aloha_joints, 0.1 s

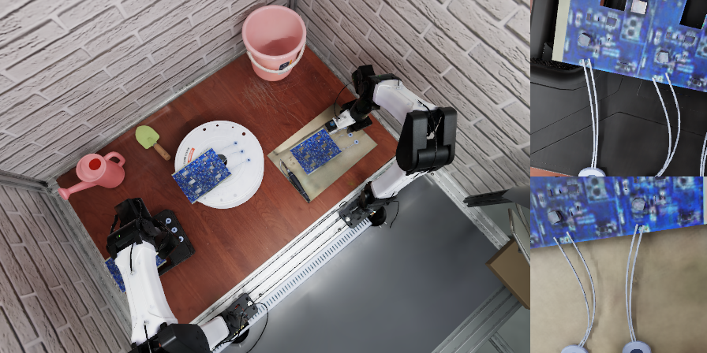R joints -30 99 63 -56 -5 -107, 255 -440 48, 0 9 -100, 97 -24 -2, 36. L joints -6 101 80 -70 -5 -108, 314 284 110, -1 8 -100, 98 20 0, 36. Camera 145 41 918, 17 -14 -98, -63 -78 0
[-0.106, 1.756, 1.389, -1.218, -0.080, -1.882, 0.40, -0.528, 1.730, 1.104, -0.978, -0.092, -1.872, 0.40]

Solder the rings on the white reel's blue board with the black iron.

[-0.106, 1.756, 1.389, -1.218, -0.080, -1.882, 0.40, -0.517, 1.696, 1.081, -0.970, -0.098, -1.855, 0.40]
